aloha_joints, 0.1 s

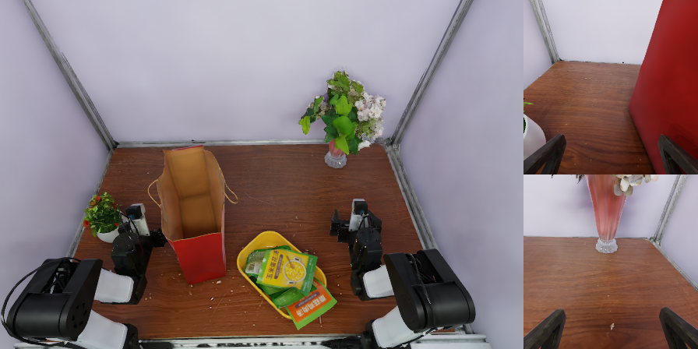R joints 5 89 10 68 11 -2, 359 -306 103, 97 -10 -22, -9 -99 8, 93. L joints -1 88 10 66 -4 -4, 357 304 97, 97 3 -24, 4 -100 5, 93. Camera -105 -29 886, 62 0 -78, -1 -100 -1
[-0.026, 1.539, 0.171, 1.145, -0.073, -0.061, 1.00, 0.084, 1.561, 0.181, 1.186, 0.185, -0.038, 1.00]

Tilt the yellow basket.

[-0.026, 1.539, 0.171, 1.145, -0.073, -0.061, 1.00, 0.097, 1.537, 0.195, 1.123, 0.182, -0.044, 0.95]
